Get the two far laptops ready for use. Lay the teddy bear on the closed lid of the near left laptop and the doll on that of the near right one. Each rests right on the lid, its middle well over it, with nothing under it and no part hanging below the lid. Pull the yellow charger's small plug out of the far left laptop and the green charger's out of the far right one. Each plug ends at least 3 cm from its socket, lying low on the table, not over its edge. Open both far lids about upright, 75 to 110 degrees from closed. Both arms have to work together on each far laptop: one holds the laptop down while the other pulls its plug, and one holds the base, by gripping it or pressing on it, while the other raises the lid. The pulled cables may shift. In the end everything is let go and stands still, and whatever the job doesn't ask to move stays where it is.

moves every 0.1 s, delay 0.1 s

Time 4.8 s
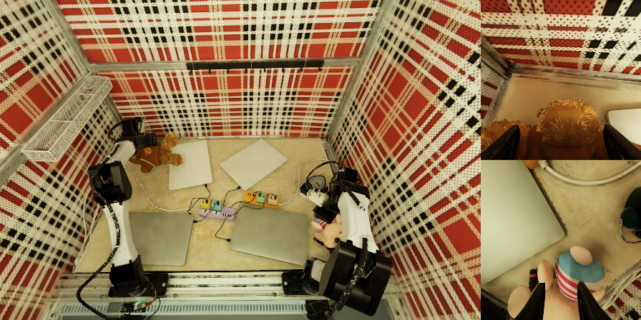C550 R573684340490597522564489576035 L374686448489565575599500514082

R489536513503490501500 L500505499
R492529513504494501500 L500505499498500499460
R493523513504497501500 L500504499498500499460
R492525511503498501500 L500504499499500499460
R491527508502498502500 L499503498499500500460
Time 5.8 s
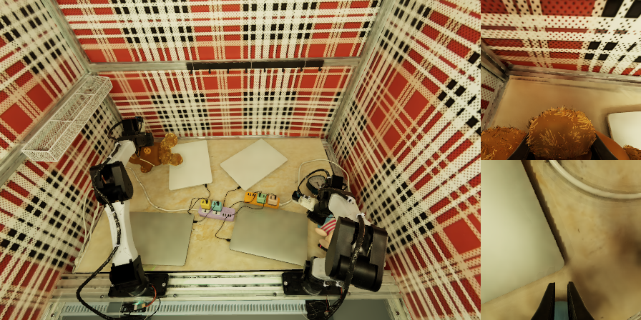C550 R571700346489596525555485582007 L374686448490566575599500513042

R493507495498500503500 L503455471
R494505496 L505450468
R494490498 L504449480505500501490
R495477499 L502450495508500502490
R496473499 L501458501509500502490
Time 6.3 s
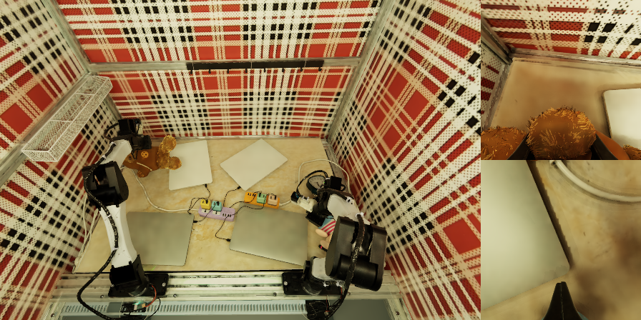C550 R569701345487596523555488583000 L375683439491571569599499514042

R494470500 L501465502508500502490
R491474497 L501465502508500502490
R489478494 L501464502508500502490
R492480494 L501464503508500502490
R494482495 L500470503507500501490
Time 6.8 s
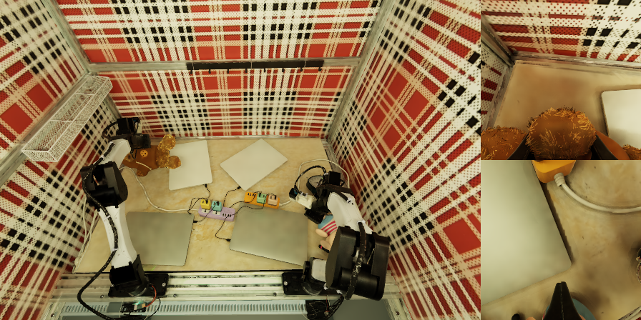C550 R566694345485596523554488583000 L375680439490570571599500514042

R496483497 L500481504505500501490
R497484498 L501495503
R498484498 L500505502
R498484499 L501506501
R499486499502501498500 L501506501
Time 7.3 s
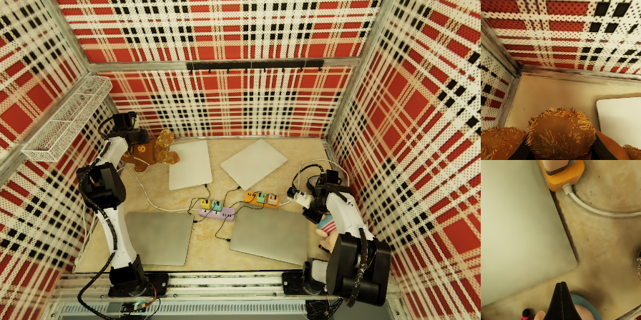C550 R563691343484596522555490583000 L375672439489566575599500514042

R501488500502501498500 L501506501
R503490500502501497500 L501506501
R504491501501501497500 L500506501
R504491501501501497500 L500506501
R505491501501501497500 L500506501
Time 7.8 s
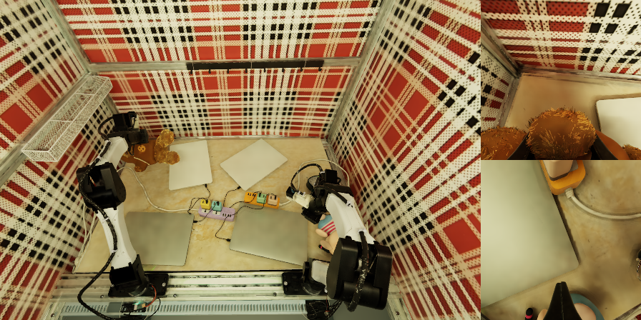C550 R562689343484596522555490583000 L375672439489565575599500514042

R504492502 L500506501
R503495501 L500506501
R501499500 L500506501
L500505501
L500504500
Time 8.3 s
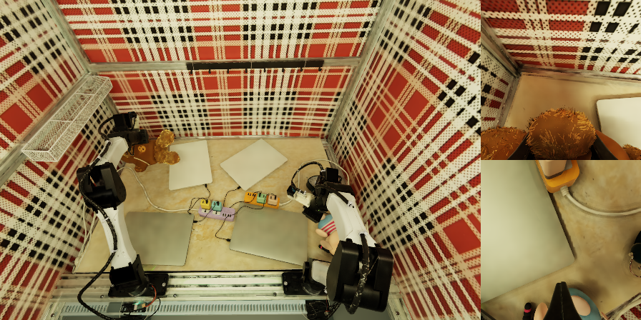C550 R563687343487596523555488582000 L375673439490566574599500514042

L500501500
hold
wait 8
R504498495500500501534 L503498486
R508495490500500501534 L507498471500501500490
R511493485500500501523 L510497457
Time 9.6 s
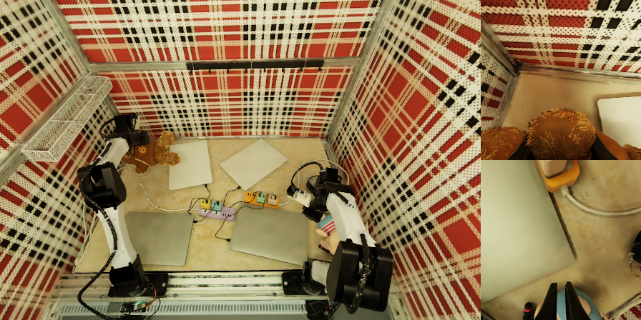C550 R564687343487596524556487582032 L376678436490568573599500514042

R511493481 L511482454503502501490
R509494480 L510468459508502502490
R508495479499498502500 L510466462509502502490
R508497478498498502500 L510472462508502501490
R508498478498497502500 L510481460506503501490
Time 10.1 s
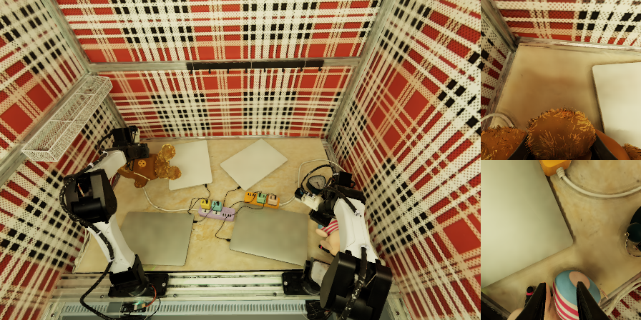C550 R570683337489596526559485579033 L380676417490568572599500513042

R507500477498497502500 L511487458504503500490
R506503477498497502500 L511488457503503500490
R506505478498497503500 L510487456503503500490
R505507478497496503500 L510487456504502500490
R504508479497496504500 L510489455503502500490
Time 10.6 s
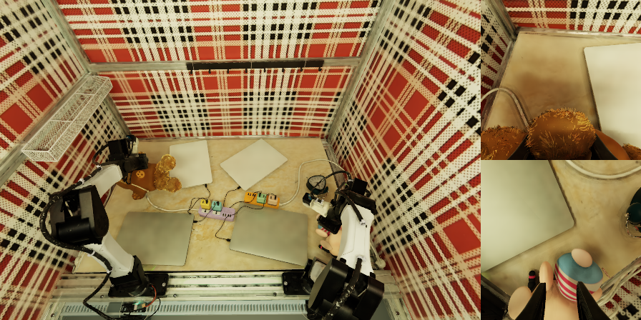C550 R575682332491596527560484578033 L384675402492568573599500511042

R503509480498496503500 L510491455503502500490
R502509480499497503500 L510493456502503500490
R502509481499497503500 L510495455502503500490
R502508481499497504500 L510496454
R502509482499496504500 L510499453
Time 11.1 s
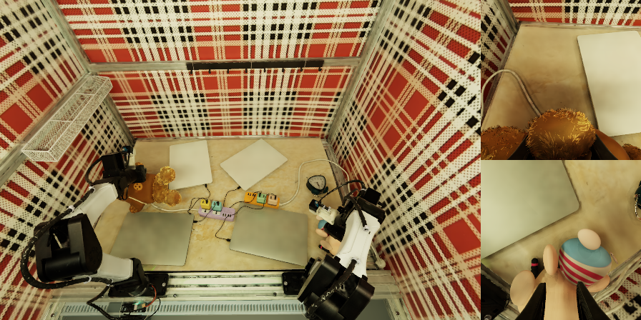C550 R580684326492596526561484578033 L388673385493565575600500509042

R499508486499496504500 L511501452
R494506491499495504500 L512504450498502499490
R492505495499496504500 L512507449496503499490
R492504496499497504500 L512508448496503498490
R492504496499498504500 L512510448495503498490
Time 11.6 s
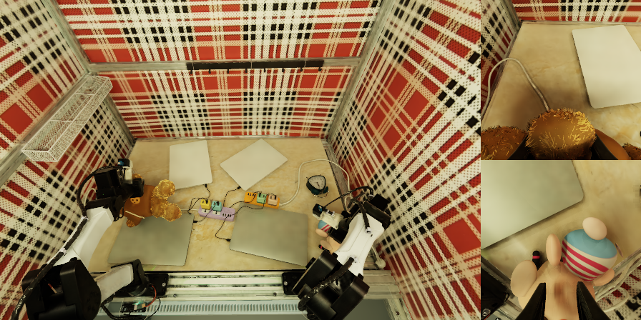C550 R582685323491596526560484579033 L392669368493562578600501508042

R492504496499498504500 L513512448495503498490
R493504496498499504500 L514518449494503498490
R496503497 L513522453493503498490
R498502498 L512525458493503498490
R499501499 L510524466493502497490
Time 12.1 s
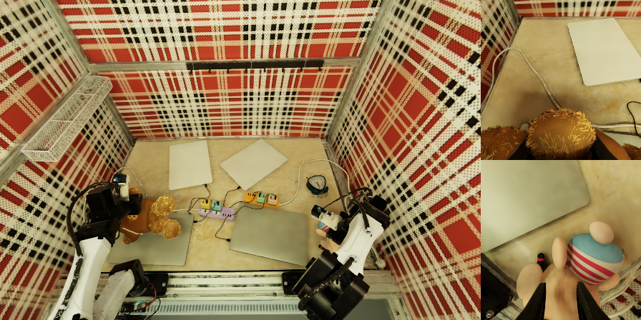C550 R580685322488596525559486580033 L396669351494560580600502506042

L508526477493502497490
L506528486493502497490
L504528491494502498490
L503523493496501498490
L502517495
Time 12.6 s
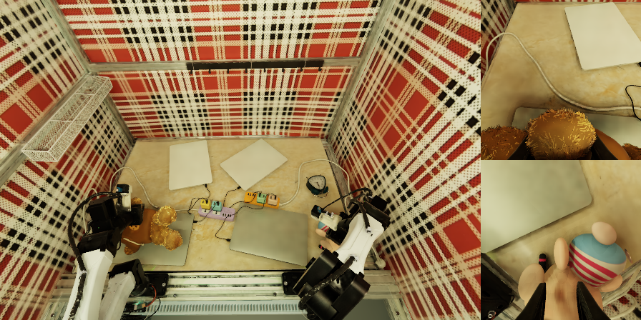C550 R580686322487596525559487580033 L398676344495564577600501505042

L502510497
L501509499
L502510499
L502513498
L502510498
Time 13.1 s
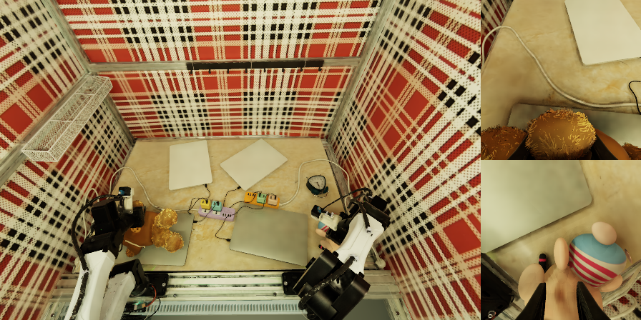C550 R580686322487596525559487580033 L398680344496565576600501505042

L502507498
L501503499
L501504499
L502504498
L502505498
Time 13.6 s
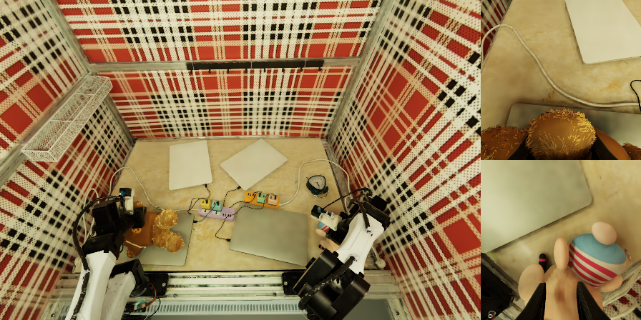C550 R580686322487596525559487580033 L398681344496565576600501505042

L502504498
L501503499
L501503499
L501502499
L501502499
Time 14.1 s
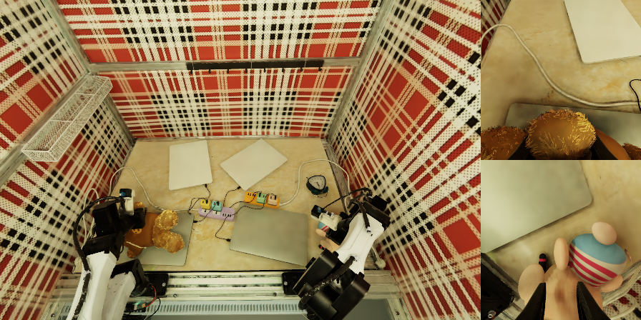C550 R580686322487596525559487580033 L398681344496564577600500505042

L501502499
L501502499
L501502499
L501502499
L501502499
L501502499
L500502499
R496514505501496499500 L500502499499500500537
R491527509501492499500 L500501499499500500537
R490532511500491500500 L501501499499500500532
R494530511501495499500
R501525513503499498500
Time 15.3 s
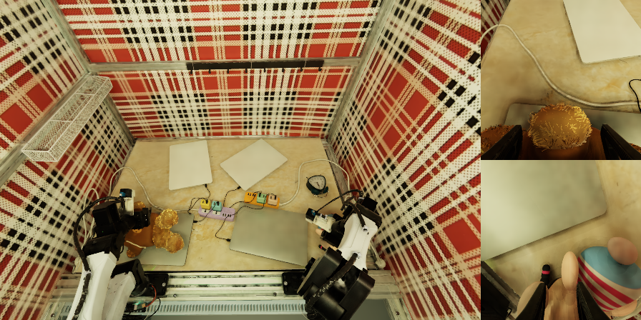C550 R576693323484596522553490584033 L398681344497564577600500504078

R502522511503500497500 L499485499
R502521510502500498500 L499470499
R501517509502500498500 L498461500
R502512507502501498500 L501455507
R502507505502500498500 L504460510
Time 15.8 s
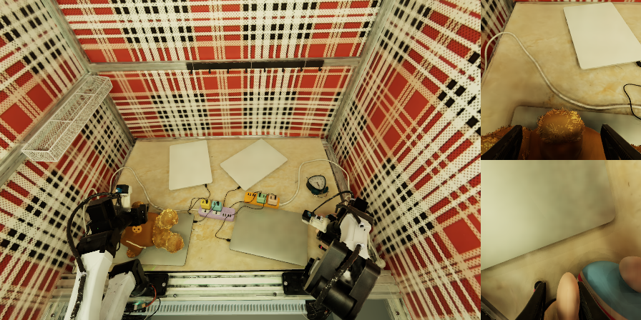C550 R576700325484596522552489584033 L398673344496563578600500505078

R502505503 L505469510497500500500
R501504501501500498466 L508479519497503499500
R500504500501500499466 L511488528497506498500
R500503500500500499486 L515492536497509497500
R500503499500500499489 L517489543500511497500
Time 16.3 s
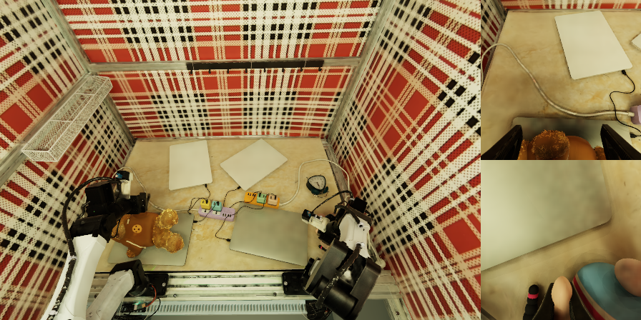C550 R576701326485596524553487584012 L402665351502568574600498499078

R500502499500500499490 L520483546504513496500
R500501499500500500490 L523480548506515496500
R500501499500500500491 L518480535507512498500
R499493499 L521482533506512498460
R498486499 L526486533505513497460
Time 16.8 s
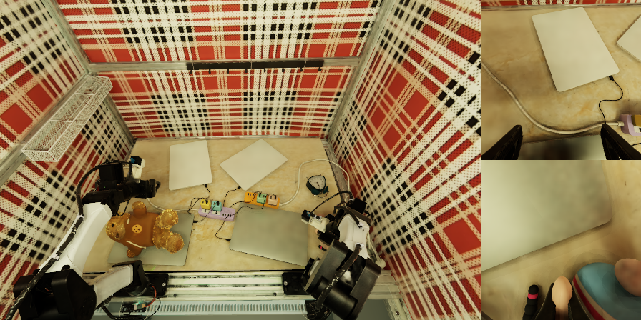C550 R576701327486596524553487584010 L408666365516571569599492486069

R498479499 L531488540504515496460
R497474503 L536493539504516496470
R497471509 L539494535504516496478
R496471511 L542495532504517496494
R494472516 L543496529504516495500
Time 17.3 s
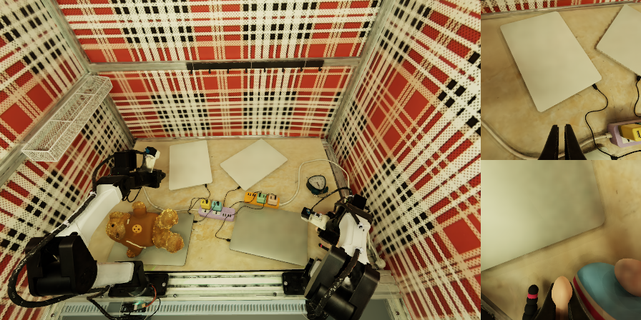C550 R575696327485596524552487585010 L419668377531571563594486470006

R493473521 L544499526504516495500
R491474525 L545501523504516495500
R495481518 L532497518504512496500
R499487510500503500491 L533496518504512496500
R502492504500503500491 L536497518504512496500
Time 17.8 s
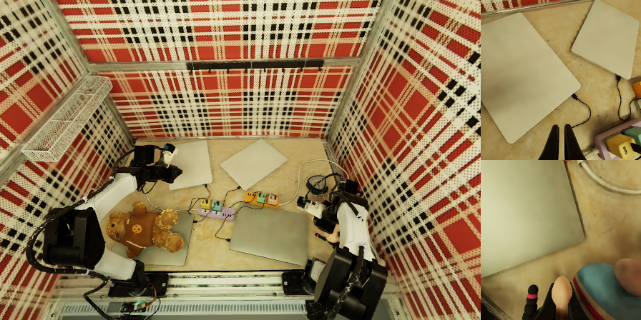C550 R571689334485596524550487585010 L434672384545570556587480455006

R503493503 L545501520504515495500
R503492504 L534501515503512496500
R503492505 L533502515503512496500
R503493504 L535500517503513495500
R502496503 L545502520503515495500
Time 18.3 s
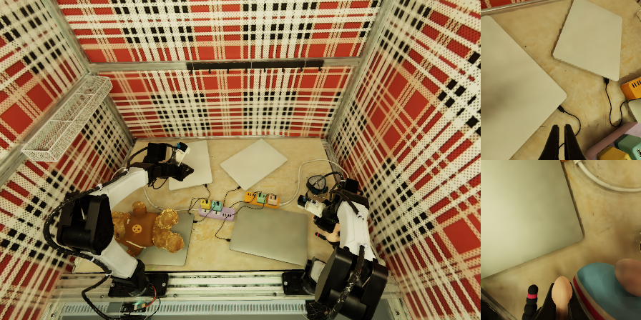C550 R571688335485596524552487584010 L445676389555568549579476444006

L536501514503512496500
L535503512502512496500
L536503513502513495500
L544505518502515494500
L535505512502513495500
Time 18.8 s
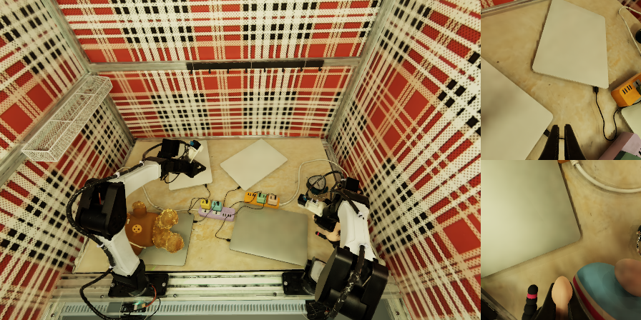C550 R571687335485596524552487584010 L458680394564566540570472434006

L536506510501513495500
L537505511501514495500
L545506516501516494500
L535507508500513496500
L532513504498513496500
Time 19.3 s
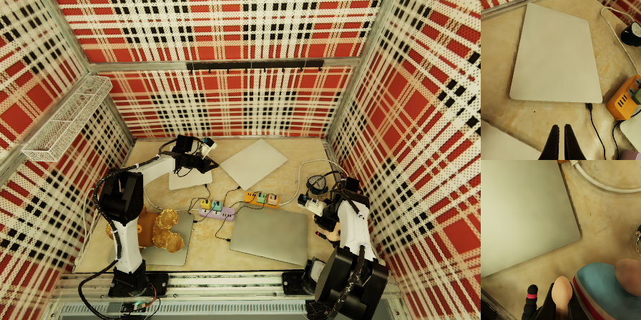C550 R571687335485596524552487584010 L472683401573562530558469424006

L528515504498513496500
L530516509498513496500
L528517505498513497500
L523516501497513497500
L518513499498512497500
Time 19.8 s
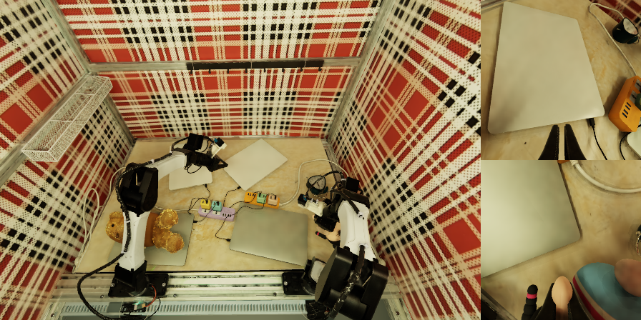C550 R571687335485596524552487584010 L482689405578559519546466418006

L514512499498511497500
L511511497497509497500
L510511497497509497500
L510511497497508498500
L510511498498508498500
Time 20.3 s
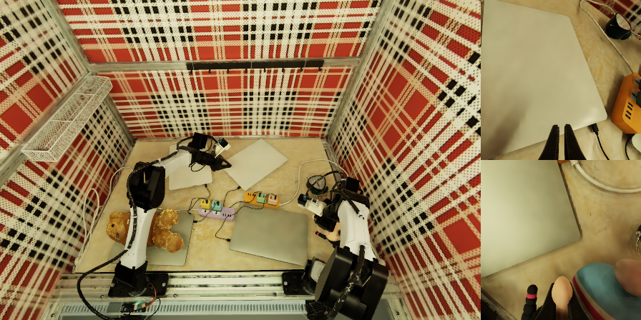C550 R571687335485596524552487584009 L485692407581557513538465415006

L509511498498508498500
L508509496497507498500
L506507495497505498500
L505506494497504499500
L504505494498503499500
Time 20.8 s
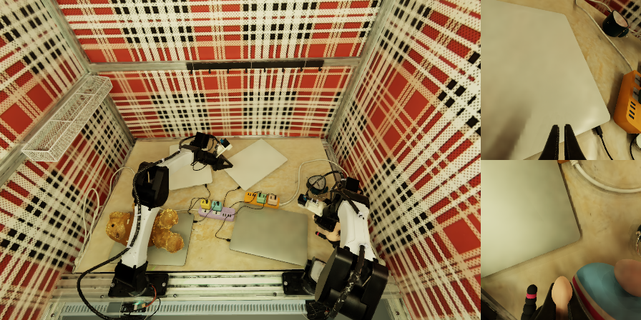C550 R571687335485596524552487584009 L487694408582556509534464413006

L504505495498503499500
L504504495498503499500
L504505496498503499500
L503504497
L503502497
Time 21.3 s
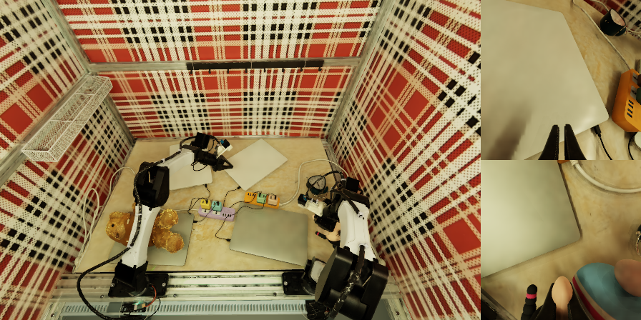C550 R571687335485596524552487584009 L487695407583556506532462413006

L502499498
L501498500
L500498501
L499498501
L499498501
L499499501
L499499501
L499499501
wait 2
R485500501500505500492
R471500502500509500492
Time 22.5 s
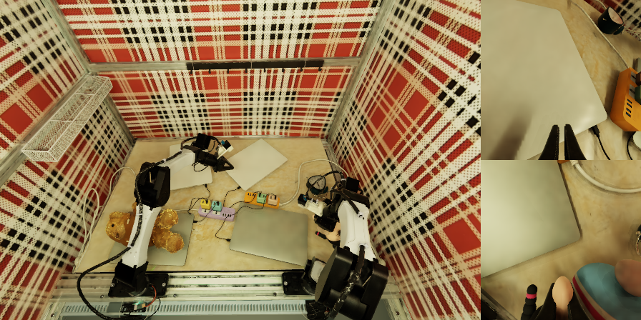C550 R571687335485596524553487584009 L488696406583556505531461413006

R466500501500511500492
R465502499500517500492
R466505500499521500492
R470505501499520500492
R471505503500522500492
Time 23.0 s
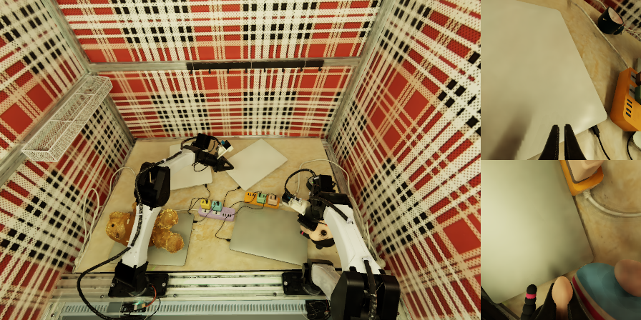C550 R555686335487596523557488581009 L488696406583556505531461413006

R470504505501524499492
R472504505501522499492
R470504506502522499492
R469502509503523500492
R464499511504522500492
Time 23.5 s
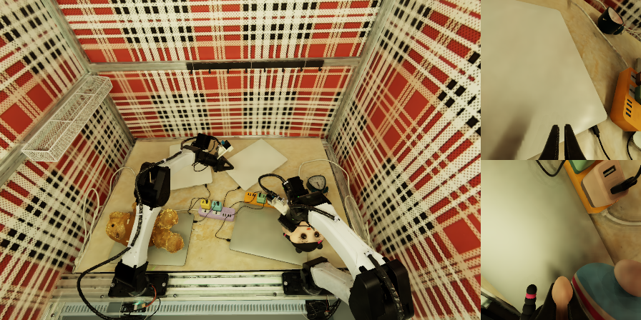C550 R541688334493597522569489571009 L488696406583556505531461413006

R464502514505522501492
R469506514506522501492
R475509513506521501492
R483506512506517501492
R490507512506513501492
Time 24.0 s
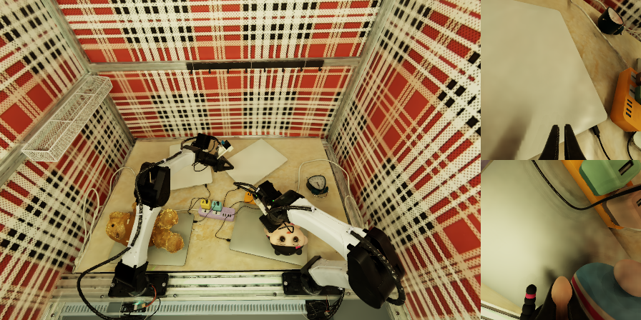C550 R527691334498598522581488558009 L488695406583556505531462413006

R495508512506509501492
R498510510505506501492
R500512507504504500492
R501514504503502500492
R502512503503502499492
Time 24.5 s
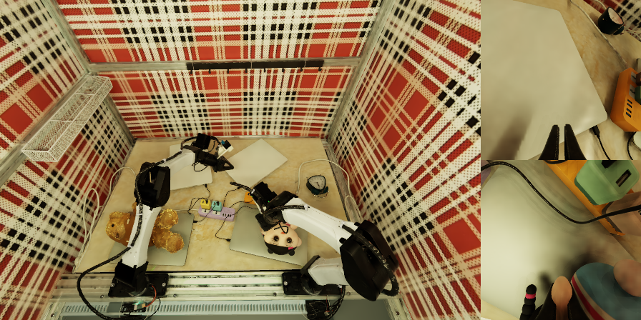C550 R525694337499597525585488551009 L488695406583555505531462413006

R502511503503502499492
R502511503502502499492
R502513502
R502512502
R502509501
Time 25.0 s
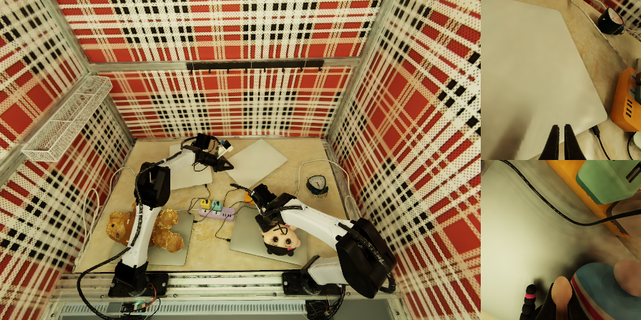C550 R525696337499597525586488550009 L488695406583556505531462413006

R502507501
R502507501
R502507501
R502507501
R502506500
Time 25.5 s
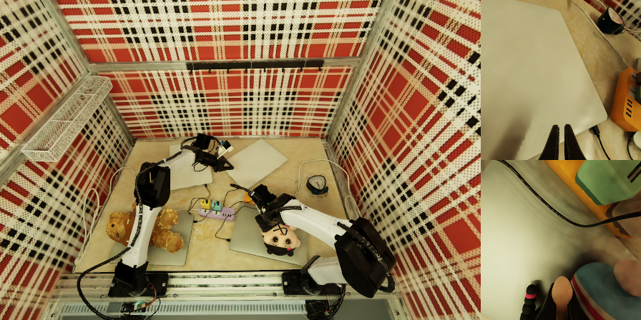C550 R525697337499597526586487550009 L488696406583556505531462413006

R502505500
R502504499
R501504499
R501503499
R501503498
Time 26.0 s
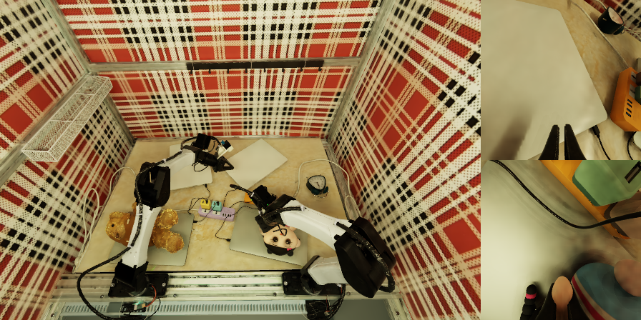C550 R525698338500596528586486549009 L488696406583556505531462413006

R501503498
R501503498
R501503498
R500503498
R500503497
R500503497
R501503498499500500526
R501502498499500500526
R501501497499500500520
R499497499
R499482496
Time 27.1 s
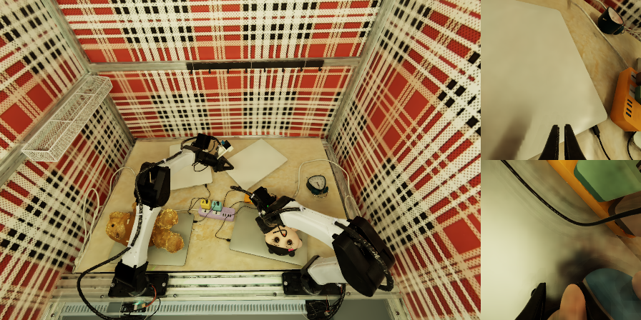C550 R526699337501596527586486549033 L488696406583556505531462413006

R499468492
R499455490
R499448489
R498451493499508501500
R498456496496516501500
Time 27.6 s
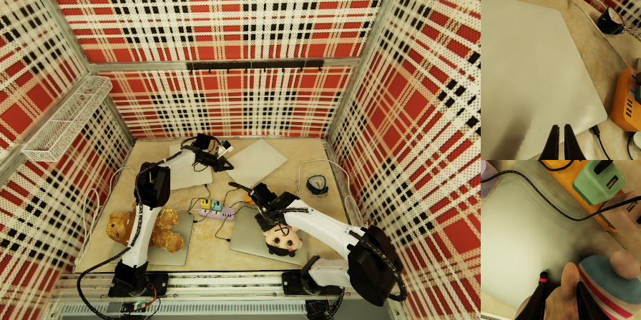C550 R524686335498596528587488548033 L488696406583556505531462413006

R492469511494523501490
R488482521494526501490
R491493517494520500494
R490495521496520502500
R487492527497522503500
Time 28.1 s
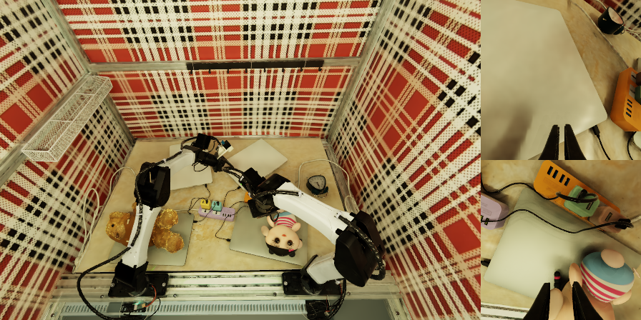C550 R519680341502597522596491528025 L488696406583556505531462413006

R487491526498518503500
R484493528498520503500
R484493528497521503500
R487493525497518503500
R486494527497520503500
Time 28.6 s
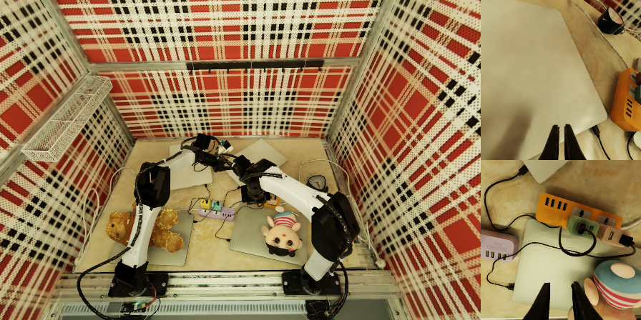C550 R511679353504598518600495505025 L488696406583556505531462413006

R486494527496522503500
R487493523497518503500
R486495525497520503500
R487496526495521502500
R489495523496518502500
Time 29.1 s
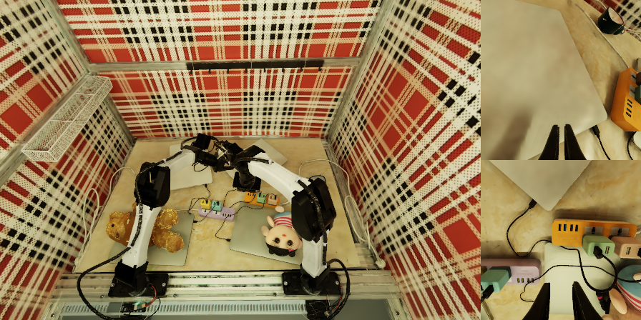C550 R504678364503599514598500482025 L488696406583556505531462413006

R489502524495520502500
R491506522494522501500
R492505520495518501500
R495515519495520501500
R498522516493522501500
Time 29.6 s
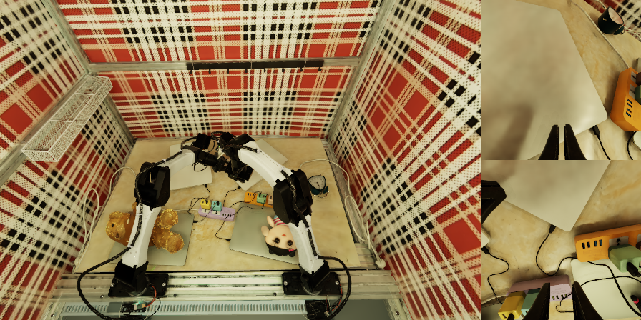C550 R497681376501599510590503457025 L488696406583556505531462413006

R499517513495518501500
R500521511495518501500
R502520507496518501500
R501519509497517502500
R501514509498513502500
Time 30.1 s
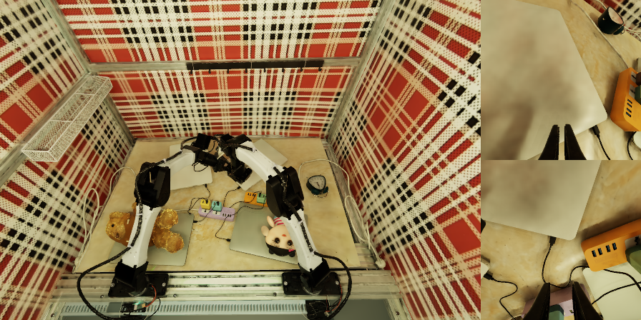C550 R496689380502600504579501439025 L488696406583556505531462413006

R500512509499511502500
R500510509499510502500
R499511508499510501500
R500511508499509501500
R501509508499508500500
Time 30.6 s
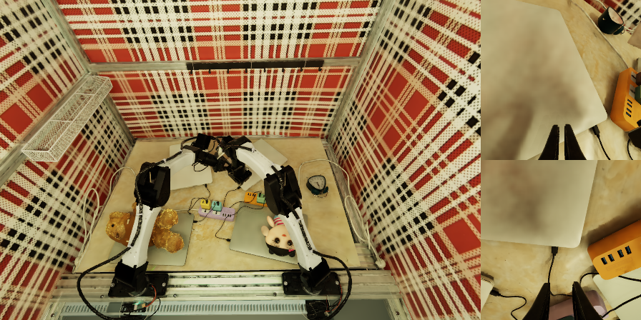C550 R495694382500600502571501429025 L488696406583556505531462413006

R501508507500507501500
R501507508500507501500
R502508506499506500500
R503507504499505499500
R503506503499503499500
